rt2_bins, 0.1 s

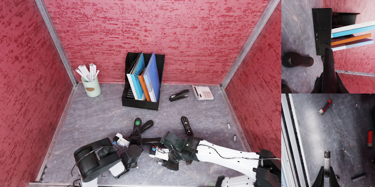R 129 -50 82, -4 35 -94, 97 -21 -11, 9. L 294 88 109, 98 -14 -13, 13 -1 99, 20. Camera -111 81 910, 65 -1 -76, -1 -100 1

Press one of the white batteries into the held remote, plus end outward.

0 131 129 135 123 134 109 255 116 115 128 128 128 115 255
